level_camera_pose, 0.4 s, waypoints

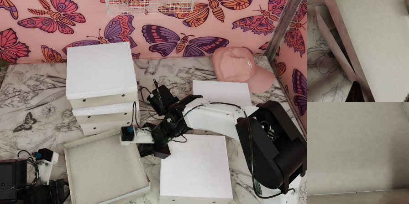R -29 736 385, -59 79 -18, -22 5 97, 0. L -219 740 283, 51 71 50, 85 -52 -12, 0. Camera 803, 1 78 62, 100 -1 0
R493684346441579482478505597000 L445685321551571550585448488000

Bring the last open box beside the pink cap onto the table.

R495683348442580483484509598000 L444684317554572545583444490000
